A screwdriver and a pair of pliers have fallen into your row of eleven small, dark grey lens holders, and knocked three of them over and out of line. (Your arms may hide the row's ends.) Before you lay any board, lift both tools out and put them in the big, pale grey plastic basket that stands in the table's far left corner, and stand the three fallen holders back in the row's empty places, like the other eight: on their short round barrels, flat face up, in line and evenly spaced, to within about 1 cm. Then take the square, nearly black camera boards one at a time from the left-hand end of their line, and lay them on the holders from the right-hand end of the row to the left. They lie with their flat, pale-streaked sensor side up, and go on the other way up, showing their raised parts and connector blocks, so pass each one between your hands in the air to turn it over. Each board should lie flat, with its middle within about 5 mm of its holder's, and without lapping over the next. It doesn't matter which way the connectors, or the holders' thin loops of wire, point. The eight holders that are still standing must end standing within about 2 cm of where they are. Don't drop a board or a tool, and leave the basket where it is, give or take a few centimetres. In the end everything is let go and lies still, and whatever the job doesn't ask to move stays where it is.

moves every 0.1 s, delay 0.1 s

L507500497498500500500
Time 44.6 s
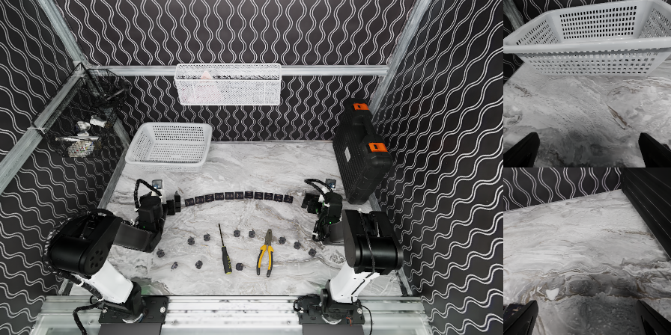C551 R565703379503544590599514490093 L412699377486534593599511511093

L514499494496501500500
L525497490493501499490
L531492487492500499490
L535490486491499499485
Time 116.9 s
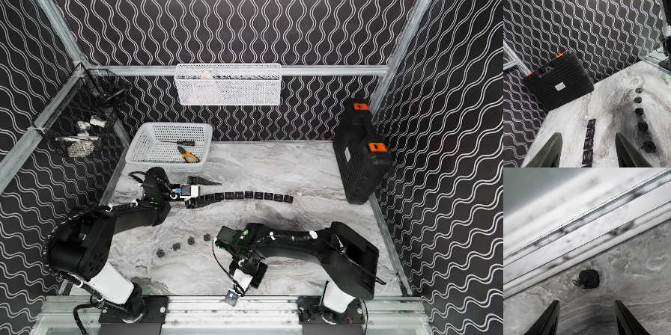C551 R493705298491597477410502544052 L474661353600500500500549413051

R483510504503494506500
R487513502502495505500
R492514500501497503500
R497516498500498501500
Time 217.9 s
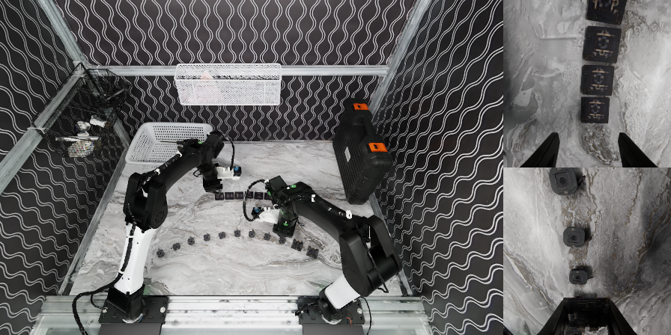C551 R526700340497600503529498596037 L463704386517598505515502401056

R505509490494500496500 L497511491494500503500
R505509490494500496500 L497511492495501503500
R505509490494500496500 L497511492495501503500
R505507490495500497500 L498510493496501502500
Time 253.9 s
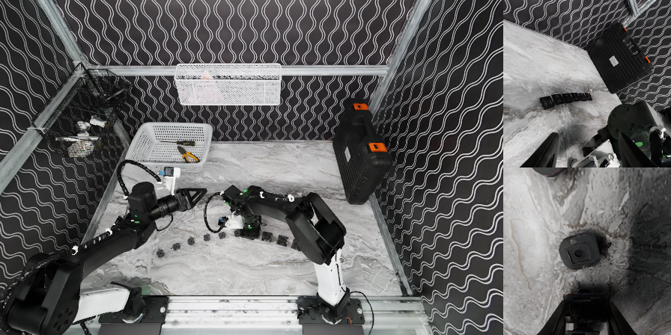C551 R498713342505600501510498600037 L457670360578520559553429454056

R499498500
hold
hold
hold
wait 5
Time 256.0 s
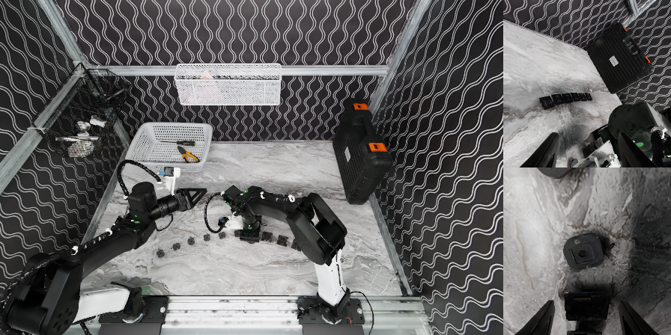C551 R498713342504600501510499600061 L457670360578520559553429454056

R499488501
R499477502501500501500
R499468502501500503500
R497461511501498507500
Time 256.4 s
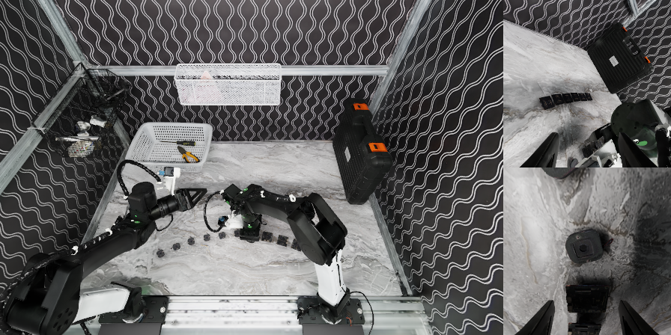C551 R498709342504600501510499600062 L457670360578520559553429454056

R494459520500497511500
R491469532499496513496
R490481536498495514500
R488491535497493513500
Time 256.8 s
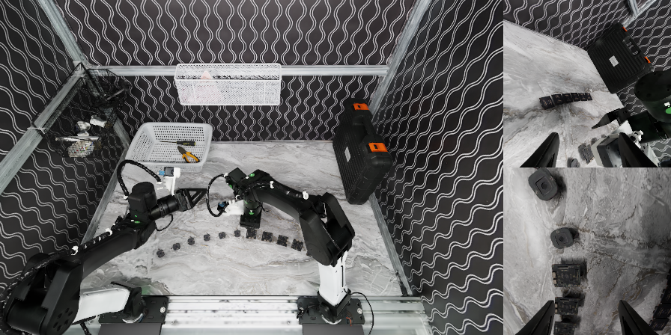C551 R497695353492600505510496599059 L457670360578520559553429454056

R486503535496492512500
R484507536495492512500
R483507536496492513500
R482505538496492514500
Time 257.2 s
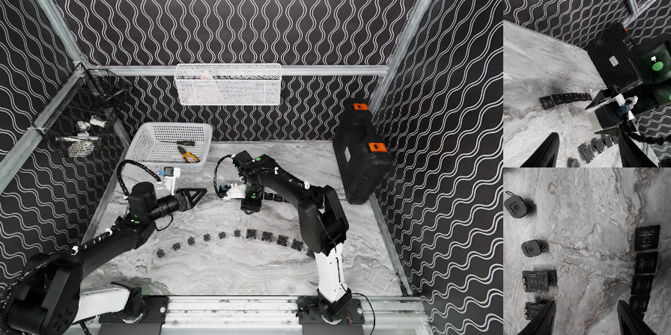C551 R494695366481598503506498600059 L457670360578520559553429454056

R482505538497492514500
R483506532496493513500
R485509529496493512500
R486511525496494511500
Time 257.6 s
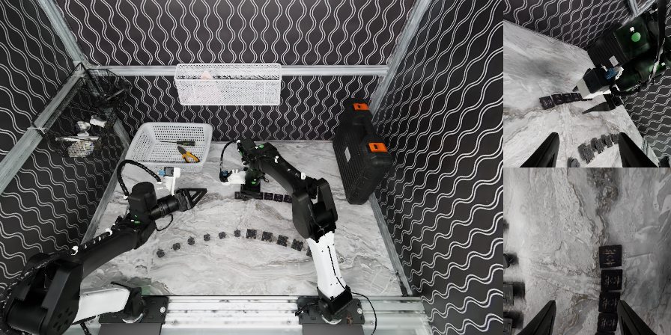C551 R490694379470595502501498600059 L457670360578520559553429454056

R486512523496494511500
R489518516496495510500
R490521510496495509500
R492522506496496508500
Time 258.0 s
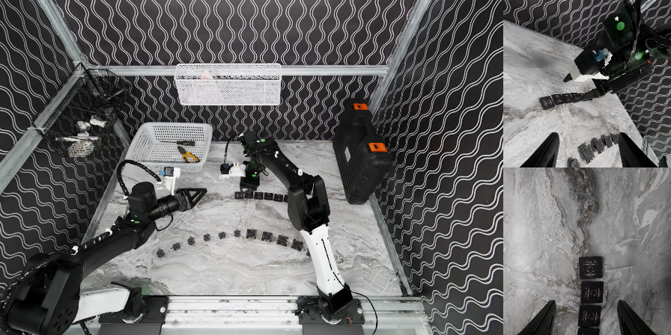C551 R489696385463593500498500600059 L457670360578520559553429454056

R491520506497496508500
R491517506498497507500
R492517505498498506500
R492518503498498506500
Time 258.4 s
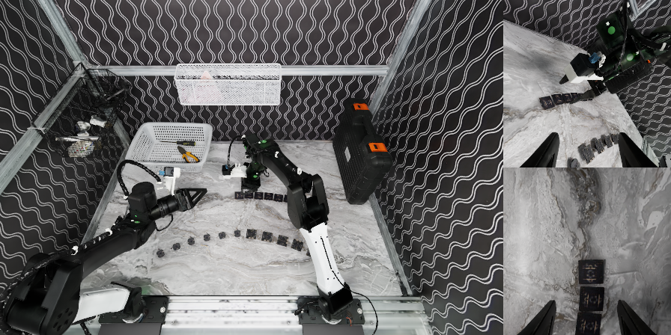C551 R488699386459591498496501600059 L457670360578520559553429454056

R493520502498498505500
R494523501498498505500
R496523500497499504500
R496520500497499504500
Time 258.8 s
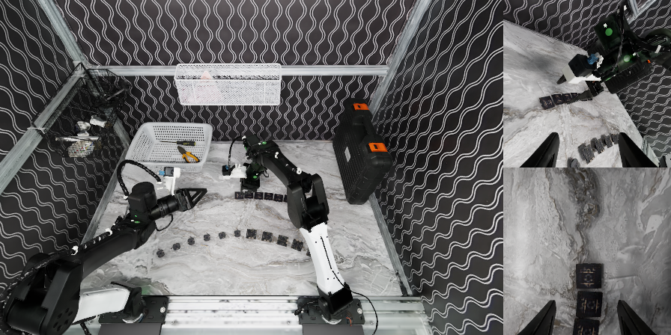C551 R488701386458591497495501600059 L457670360578520559553429454056

R495515501498499504500
R495514501498499504500
R496514500497499503500
R496513499497499503500
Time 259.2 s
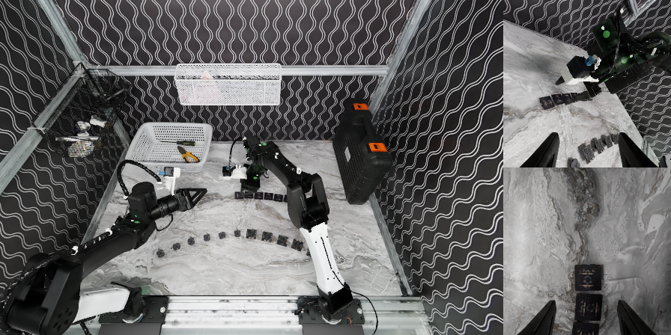C551 R487702387456590498495500600059 L457670360578520559553429454056

R497513499497499502500
R498510499
R499505499
hold
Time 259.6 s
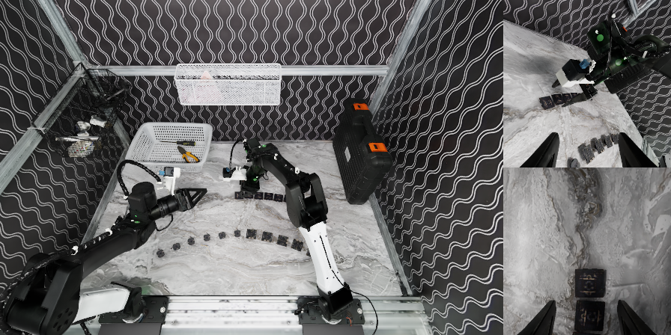C551 R486705386455589495494503600059 L457670360578520559553429454056

hold
hold
hold
R496504506502501501500
R492508512504501502500
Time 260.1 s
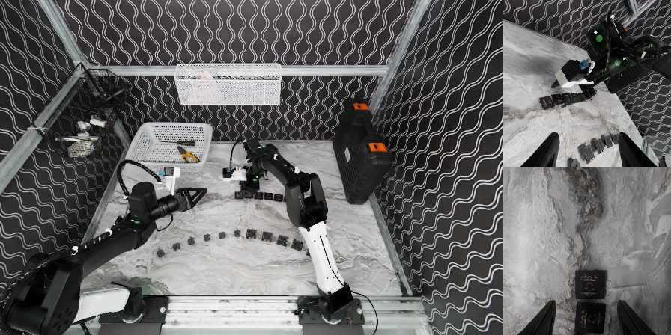C551 R486705387454589495494502600059 L457670360578520559553429454056

R492508512504501501500
R493514507
R494514503500501500500
R495514501
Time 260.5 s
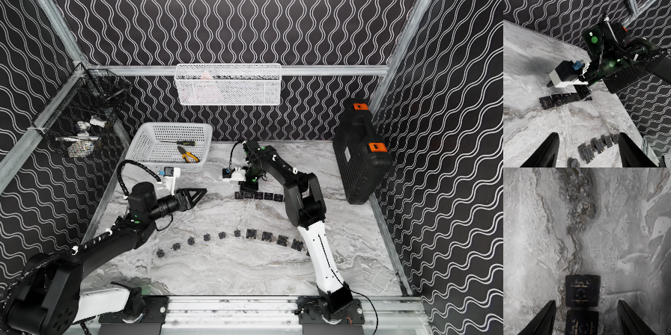C551 R485709389453588497494500600059 L457670360578520559553429454056

R496513500
R497513498499501499500
R496511498
R496511498499501499500
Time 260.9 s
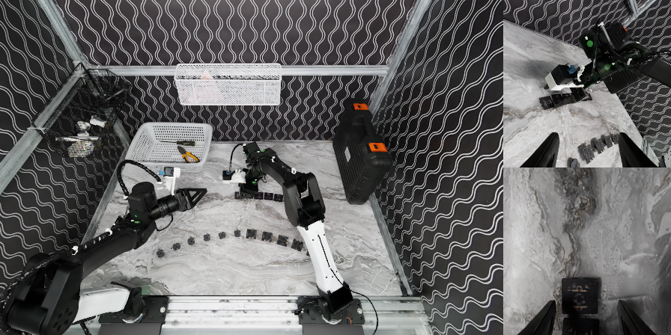C551 R485712389453588497494500600059 L457670360578520559553429454056

R496509498
R497508496498500498500
R497508494
R497506494
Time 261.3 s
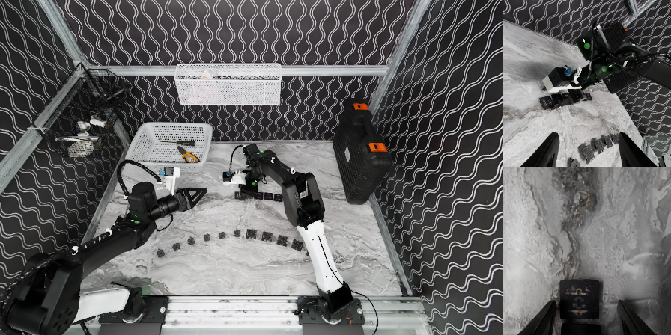C551 R485714389454589496494501600059 L457670360578520559553429454056

R497504495
R497503496
R497502497
R497502497
R497502497
R497502497
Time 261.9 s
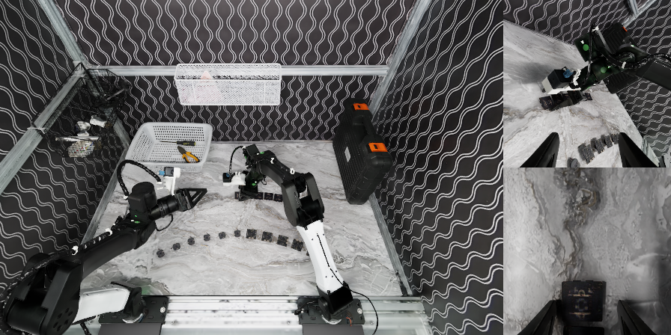C551 R485715388454589496494502600059 L457670360578520559553429454056

R499502498
R501502499
R502502500
R502502500
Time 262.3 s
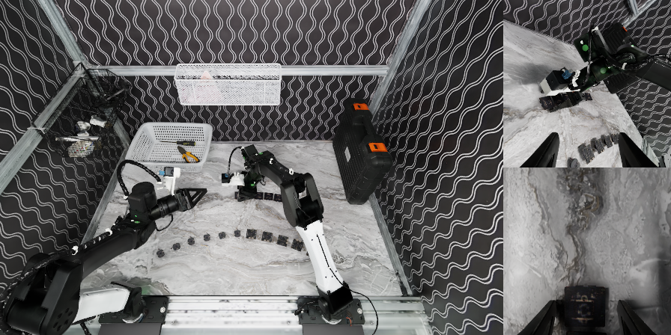C551 R484715388454589496494502600059 L457670360578520559553429454056

R502502500500501499473
R502502500500501499473
R502502499499500499485
R502501498
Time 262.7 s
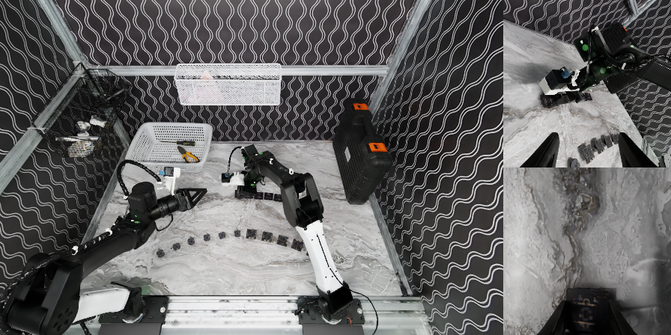C551 R484715388454589497494501600037 L457670360578520559553429454056

R502501498499500499495
R502501498499500499495
R500495498499500499506 L502499499502502500500
R498488498 L503498499503503500500
R495477498499502500500 L504498498504504501500
R492467499499505501500 L505499498505505501500
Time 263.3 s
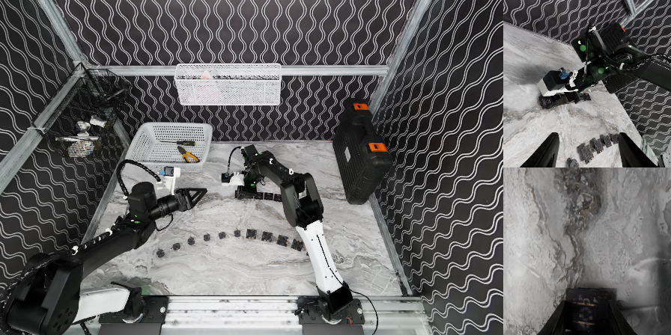C551 R484714387455589495495503600037 L458669360579519558552429452056

R490461503500512505500 L506500498507506502500
R491457505501519509500 L506500498508506502500
R494453503501523512500 L507501498508507503505
R494447503503526515500 L507501497509507503505
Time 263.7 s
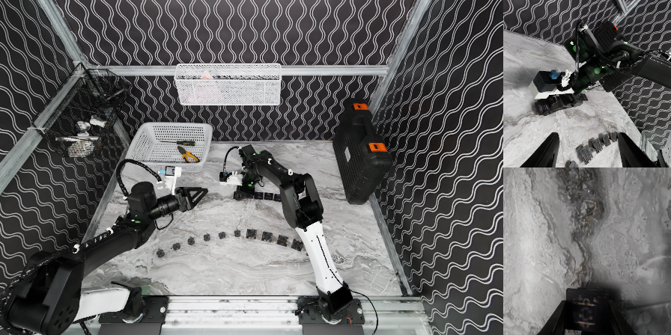C551 R484712384455589495510510599037 L459667359582516555549432445058

R492443505505526517500 L508501497509508503500
R491444505505526519500 L508501497509508503500
R491447504504526521500 L508501497509508502500
R491448502503525522500 L508500497510508502500
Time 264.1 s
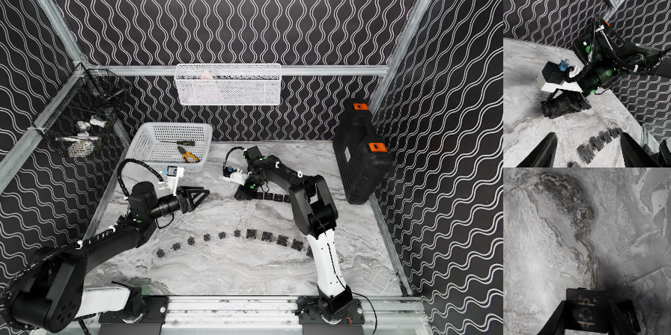C551 R486705380448585507535514593037 L461667358585513550546437437060

R492448501502524523500 L508499497510508502505
R491446502502523524500 L508498497511508502500
R492445501502522525500 L509498497511508502500
R493445500501522526500 L509498497511508502500
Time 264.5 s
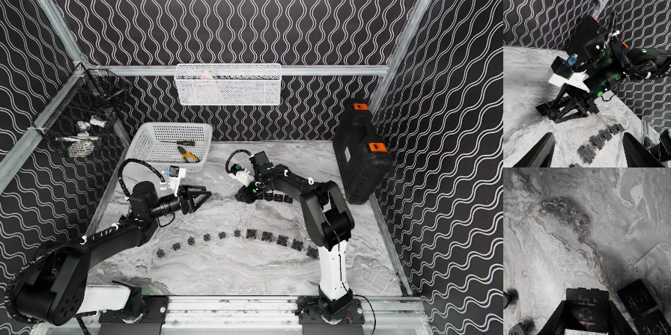C551 R487699375440579517555525580037 L463666357589510545542443429064

R494446500501521527500 L509498497510508502500
R494445500501520527500 L509497498511508502500
R495445500500519528500 L509496498511508502500
R496444500500518528500 L510495499511508502500
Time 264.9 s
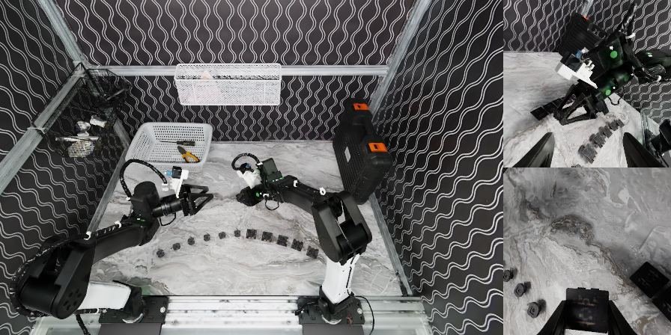C551 R489694370433569526566540563037 L465667356592508539538449422064

R497444499500517529500 L510493500512508502500
R497444498499517529500 L510492500512508502500
R498444497499516530500 L510493500512508501500
R498443496499515530500 L510494500512508501500
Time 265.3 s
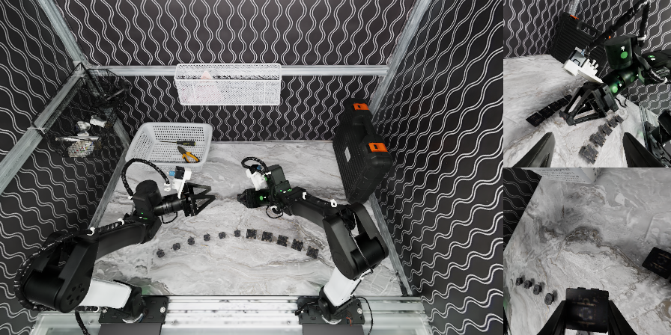C551 R490688365426558534567559545037 L467665355594505533532457416064

R499442496498513531500 L510495500511508501500
R499442495498512531500 L509495500511508501500
R499441494498510532500 L509494500512508501500
R499442492498509532500 L509495500512508501500
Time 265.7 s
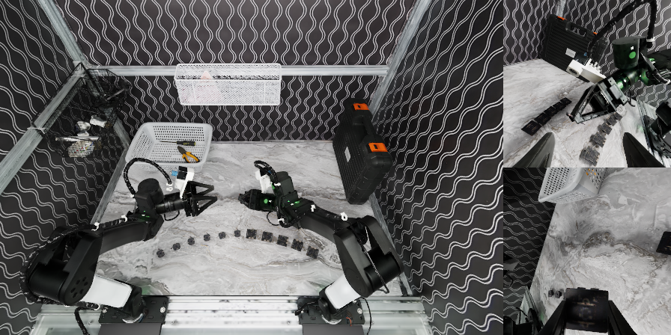C551 R491683361420546539557578526037 L469664354596503527526465410064

R499441492497508532500 L510496500511508501500
R499441491497507532500 L510496500511508501500
R498440490497505532500 L510497500511508501500
R497441488497503532500 L509497500511507501500
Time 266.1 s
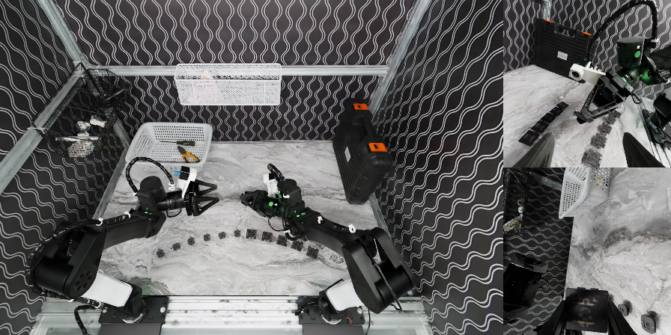C551 R492677356416531544539592509037 L471663353598502519519473406064

R489445491496500531500 L510498501511507501500
R482449493496497531500 L510499501511507501500
R479455497498496528500 L513499502514510501500
R480463498499496524500 L516500501517513501500
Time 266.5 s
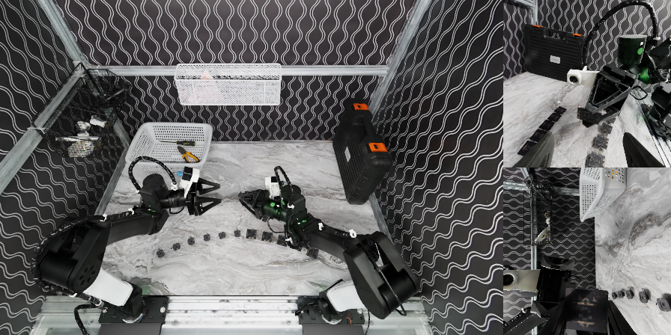C551 R488671354411516542516599495037 L474662353599501512512483402064

R487467499503497517500 L519500502515511501500
R494465499507498513500 L519501501511508501500
R499466500510499510500 L517502501507505500500
R499469500510499508500 L514503503504503500500
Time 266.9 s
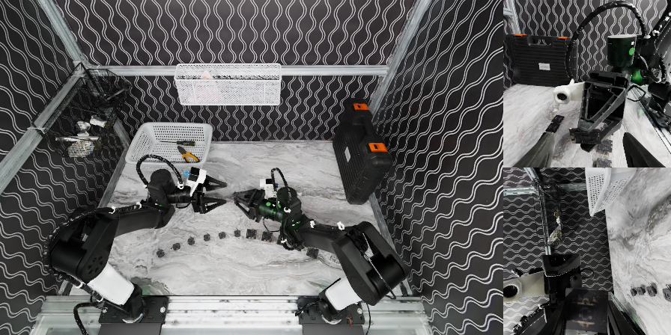C551 R485669354409510540506599489037 L479661352600500502502495400064

R500473500510499506500 L512504505
R500475500510499505500 L511503505
R500477500509500504500 L512501506
R500481500508500504500 L509502507
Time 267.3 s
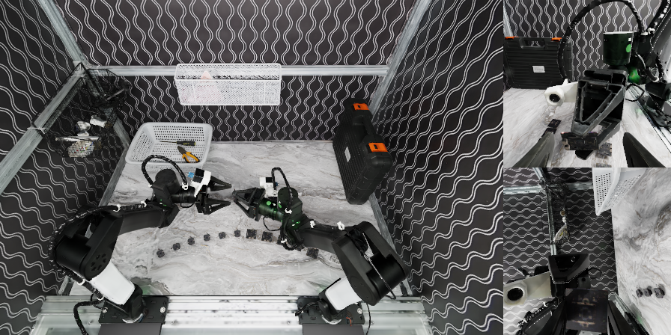C551 R484667354409506540503600492037 L482662351600500499499497400064

R501484501506500503500 L508503509
R500488500505500502500 L507504509
R500492500 L507503509
R500495501 L506503508
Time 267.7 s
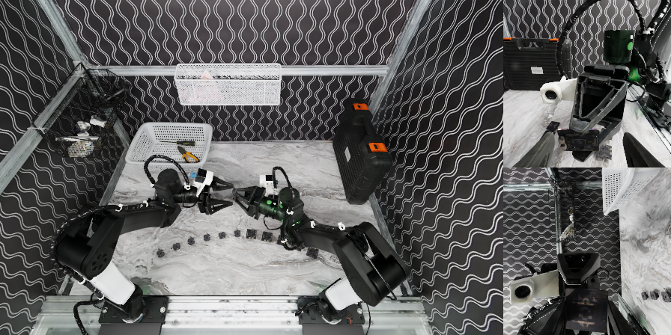C551 R484664353408502540500600497037 L484662351600500499499497400064

R500498502 L504503509
L503504509
L503504509
L503504509
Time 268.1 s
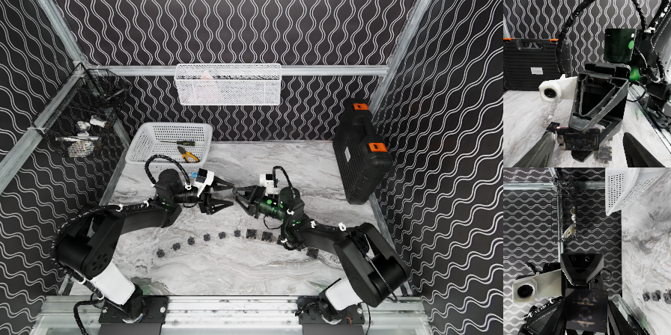C551 R484663354408501540500600498037 L484661351600499499499497400064

L503503507
L502503504
R500502500 L501502501
R500502500 L500502500
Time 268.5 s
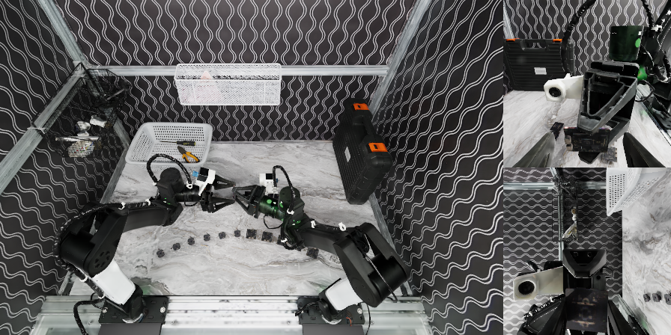C551 R484662354408501540500600499037 L485662353600500501501498400064

R500502500
R500502500
R500502500
hold
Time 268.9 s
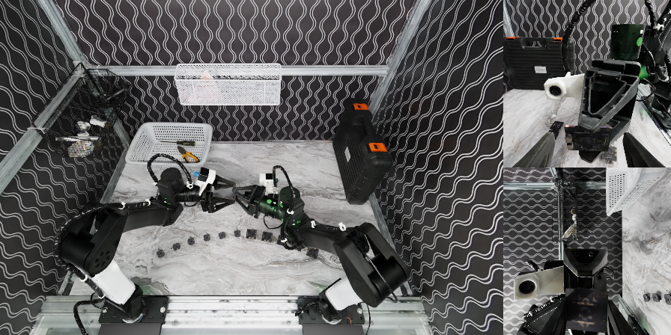C551 R484663354408501540500600499037 L485662353600500501501497400064

hold
hold
hold
hold
L500500500500500500467
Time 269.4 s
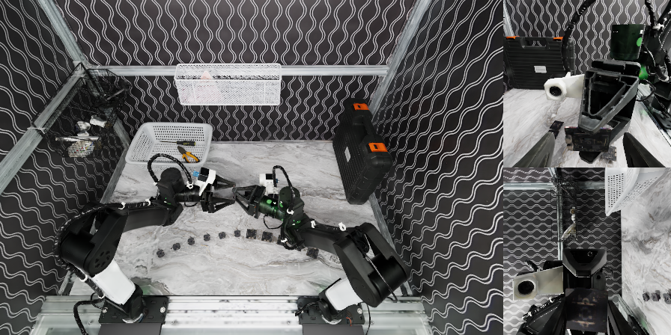C551 R484663354408501540501600498037 L485662353600500501501497400064

L500500500500500500467
L500500500501500500480
L500500499500500500495
L500500499500500500495
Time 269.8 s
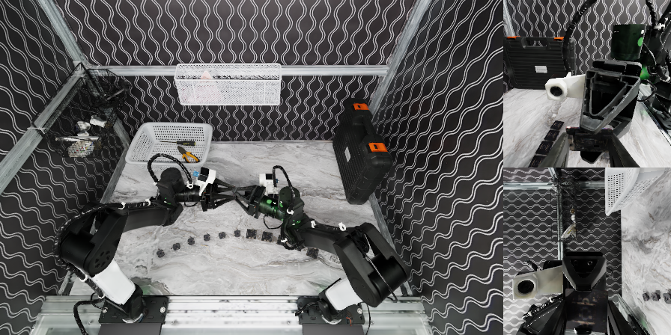C551 R484663354408501540501600498037 L485662353600500501501497400037

L500500500500500500495
R500500500500500500521 L500500500500500500505
R500500500500500500521
R500500500500500500514
hold
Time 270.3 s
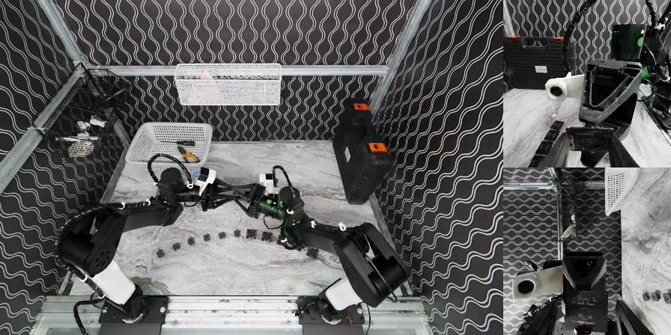C551 R484663354408501540501600498056 L485662353600500501501497400037

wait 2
R507500500 L496500499
R513500500 L491500499
R519501499502502496500 L487500499500499502500
R523503498505503491500 L484500498499499503500
R523510497507504484500 L482500498498497505500
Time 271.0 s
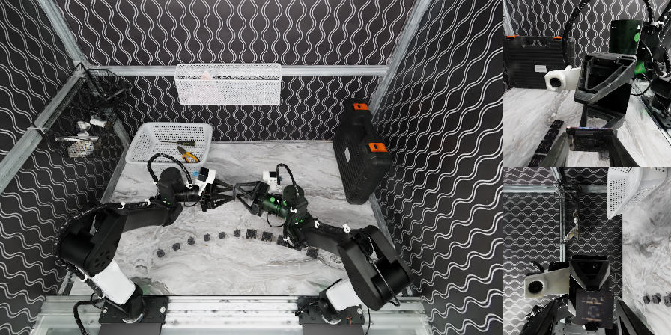C551 R489660355409500543501600502056 L483663354600501502502497400037

R523517498508504479500 L482500497498496507500
R518527504508504475500 L483503496497496509500
R513532510508503473500 L483505497496495510500
R508532515509501472500 L485509498495494512500
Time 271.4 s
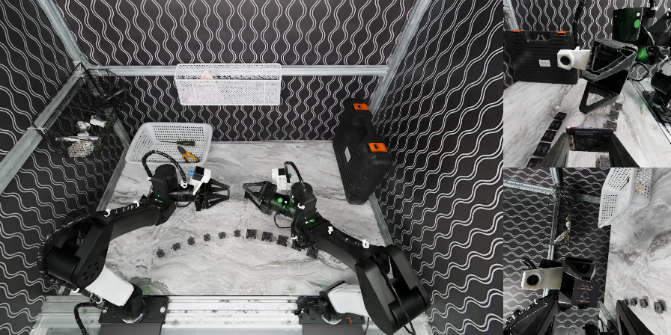C551 R495662355412513546521597513056 L479662352600508505505496400037

R507530517510500472500 L487511499495493513500
R506531519510499472500 L492515498495493515500
R506534518509498472500 L495519496495494517500
R505534518509496471500 L499522495495495519500
